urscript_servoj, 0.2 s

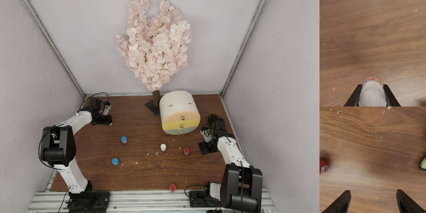R joints -11 74 42 -45 -6 -24, 244 -332 60, 24 6 -97, 23 -97 0, 66. L joints -1 108 75 -32 5 10, 445 286 73, 43 -10 -90, -21 -98 1, 32. Camera -121 -76 890, 64 2 -77, -1 -100 -3
servoj([-0.1992, 1.2991, 0.7398, -0.7800, -0.1050, -0.4140]) # right
rq_move(75) # right
servoj([-0.0205, 1.8779, 1.3132, -0.5531, 0.0890, 0.1797]) # left
rq_move(168) # left

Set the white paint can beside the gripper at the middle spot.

servoj([-0.0863, 1.7742, 1.2436, -0.5388, 0.0812, 0.1612]) # left
rq_move(179) # left
